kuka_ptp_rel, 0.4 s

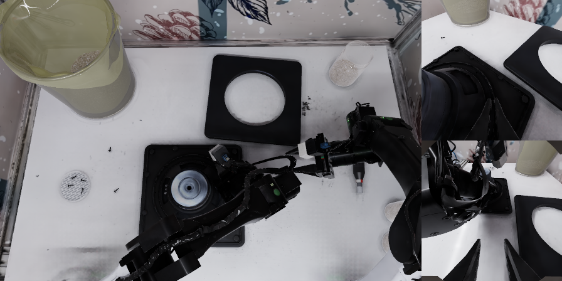R joints -6 118 77 -67 -60 -109, 335 -193 98, -5 88 -48, 100 6 -1, 41. L joints -60 142 113 -71 -52 -103, 334 -11 53, 63 49 -60, 62 -79 0, 7. Camera 147 2 848, 31 1 -95, 0 -100 -1

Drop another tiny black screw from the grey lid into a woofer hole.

R: GRIP(40.4)
L: PTP_REL {A1 -0.04, A2 -0.17, A3 -0.47, A4 0.21, A5 0.01, A6 -0.09}
L: GRIP(0.0)
